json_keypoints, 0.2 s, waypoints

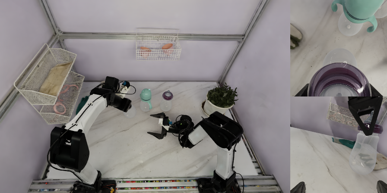R 285 23 127, 20 98 -1, 93 -19 32, 92. L 380 169 185, 42 -35 -84, -52 -85 9, 68. Camera -143 82 870, 65 -3 -76, -2 -100 2
{"right": {"points": [261.2, -95.1, 128.3, 232.7, 33.0, 109.6, 337.3, 12.1, 145.1]}, "left": {"points": [329.3, 210.8, 285.6, 357.0, 132.2, 188.8, 402.7, 206.5, 181.2]}}

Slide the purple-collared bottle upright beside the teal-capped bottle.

{"right": {"points": [261.2, -95.1, 128.3, 232.4, 33.0, 109.5, 337.7, 12.0, 145.2]}, "left": {"points": [366.2, 220.8, 281.3, 392.6, 164.2, 176.2, 420.5, 201.9, 173.4]}}
